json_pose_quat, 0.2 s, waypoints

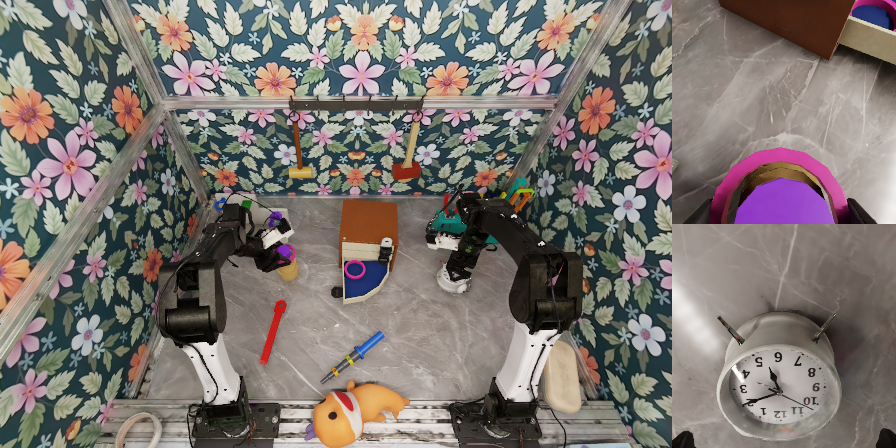R 382 -292 88, 0 0 -100, 87 -50 0, 93. L 416 231 103, 29 -64 -71, -91 -42 1, 65. Camera -119 66 889, 64 1 -77, 0 -100 -1
{"right": {"position": [0.382, -0.292, 0.088], "rotation": [0.001, 0.866, 0.500, 0.001], "gripper": 0.093}, "left": {"position": [0.416, 0.231, 0.103], "rotation": [0.209, 0.782, -0.496, 0.315], "gripper": 0.065}}

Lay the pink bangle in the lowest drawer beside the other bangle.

{"left": {"position": [0.400, 0.213, 0.149], "rotation": [0.208, 0.770, -0.518, 0.308], "gripper": 0.024}}
